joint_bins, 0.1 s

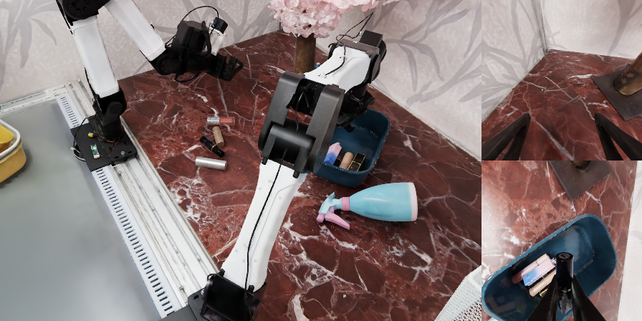R joints 28 131 120 -56 -6 -63, 469 -42 106, 28 27 -92, 96 -2 29, 19. L joints 0 87 23 40 -18 -7, 379 353 90, 86 30 -40, 32 -95 -3, 93. Camera -127 -553 738, 36 59 -72, 85 -52 0

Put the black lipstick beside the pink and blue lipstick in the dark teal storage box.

127 131 129 130 127 124 0 128 128 128 128 128 128 255
